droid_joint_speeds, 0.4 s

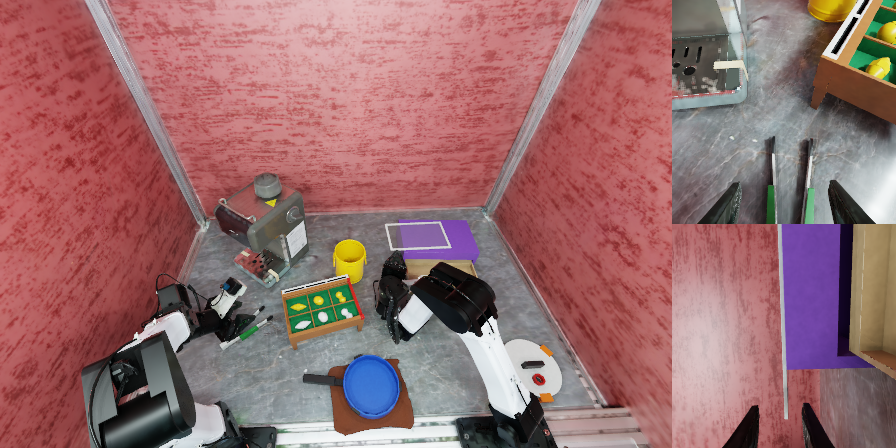R joints 37 133 51 81 57 93, 452 -139 84, 94 -34 0, 0 0 -100, 25. L joints 27 82 36 -22 48 62, 291 311 78, 55 -55 -63, -71 -71 0, 56. Camera -99 62 803, 70 -1 -71, -4 -100 -2

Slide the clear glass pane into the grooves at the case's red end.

[-0.06, 0.08, 0.18, -0.12, -0.10, -0.02, 0.73, 0.00, 0.00, 0.00, 0.00, 0.00, 0.00, 0.41]
